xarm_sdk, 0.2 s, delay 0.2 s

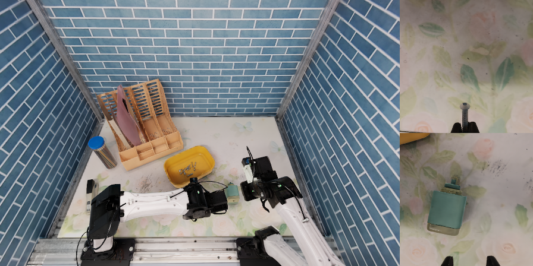R 189 -251 170, 40 11 -91, 27 -96 0, 30. L 129 -40 98, 26 3 -97, 9 -100 -1, 4. Camera -122 -51 901, 63 -1 -77, -1 -100 1
right.set_servo_cartesian([188.7, -251.1, 170.4, 179.7, -24.4, 15.8])
right.set_gripper_position(271)
left.set_servo_cartesian([128.6, -40.2, 97.7, -179.5, -15.1, 5.3])
left.set_gripper_position(34)

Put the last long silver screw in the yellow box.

right.set_servo_cartesian([188.8, -251.1, 170.3, 179.8, -24.4, 15.8])
right.set_gripper_position(268)
left.set_servo_cartesian([128.1, -37.4, 105.0, -179.6, -14.8, 4.5])
left.set_gripper_position(12)
